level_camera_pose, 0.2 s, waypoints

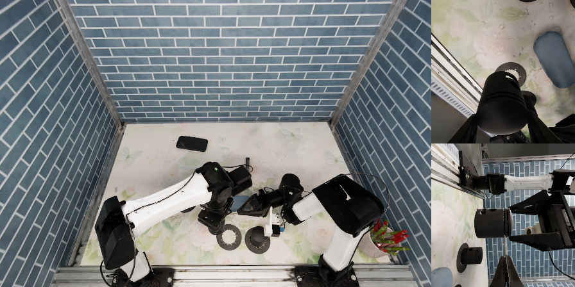R 85 737 310, -94 0 -35, 0 -100 1, 2. L -2 715 276, -1 100 -1, 51 1 86, 56. Camera 889, 0 77 64, 100 0 0
R521684328406500465500400501002 L500679319499600499551501586056

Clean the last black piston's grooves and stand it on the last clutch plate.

R526684331403500476500400501000 L500679321499600499555501583015
